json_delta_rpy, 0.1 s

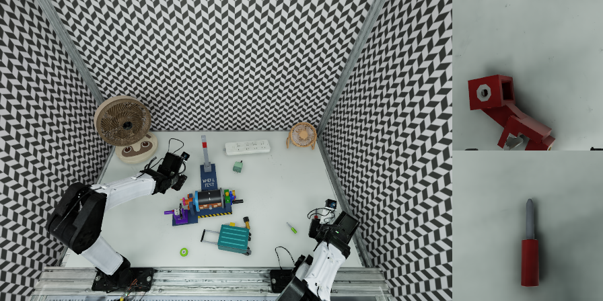R 185 -415 56, 60 -19 -78, -29 -96 1, 29. L 384 176 92, 62 7 -78, -37 -85 -37, 58. Camera -114 -60 871, 64 1 -77, 1 -100 -1

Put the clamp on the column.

{"right": {"position": {"x": 0.6, "y": 0.0, "z": 0.2}, "grip": 0.33}, "left": {"position": {"x": -2.5, "y": 6.4, "z": -4.3}, "rotation": {"roll": -0.2, "pitch": 3.2, "yaw": -2.2}}}
